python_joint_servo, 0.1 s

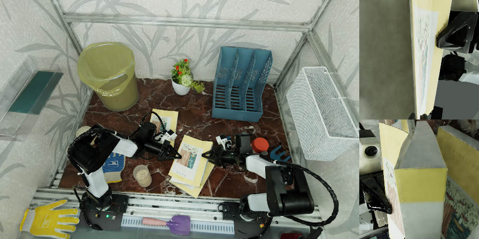R joints 9 80 22 -1 -60 40, 214 -124 74, 13 90 -42, -16 -40 -90, 17. L joints -31 103 33 32 66 -61, 199 -3 83, -23 -94 -25, 5 -26 96, 2. Camera -143 -29 938, 54 3 -84, 6 -100 0
right.servo_j([0.150, 1.392, 0.390, -0.026, -1.045, 0.705])
right.gripper.move(0.017)
left.servo_j([-0.537, 1.803, 0.581, 0.562, 1.152, -1.064])
left.gripper.move(0.002)

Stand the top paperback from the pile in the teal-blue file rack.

right.servo_j([0.141, 1.402, 0.391, 0.011, -1.019, 0.695])
right.gripper.move(0.000)
left.servo_j([-0.547, 1.851, 0.624, 0.529, 1.155, -1.050])
left.gripper.move(0.000)
